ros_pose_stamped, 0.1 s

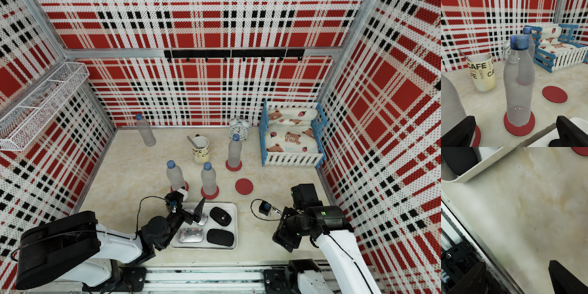R 137 -258 123, 16 22 -96, 85 -53 2, 65. L 253 52 145, 89 -45 -8, -46 -89 -2, 85. Camera -49 -60 796, 64 1 -77, 1 -100 0
right_pose: {position: {x: 0.1373, y: -0.2581, z: 0.1232}, orientation: {x: -0.866, y: -0.481, z: -0.123, w: 0.059}}
right_gripper: {position: 0.0655}
left_pose: {position: {x: 0.2527, y: 0.0517, z: 0.1448}, orientation: {x: 0.712, y: -0.179, z: 0.662, w: 0.153}}
left_gripper: {position: 0.0853}

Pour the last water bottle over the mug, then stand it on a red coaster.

right_pose: {position: {x: 0.1375, y: -0.2583, z: 0.1234}, orientation: {x: -0.866, y: -0.481, z: -0.123, w: 0.059}}
left_pose: {position: {x: 0.2579, y: 0.1106, z: 0.1809}, orientation: {x: 0.706, y: -0.133, z: 0.677, w: 0.162}}
left_gripper: {position: 0.0859}
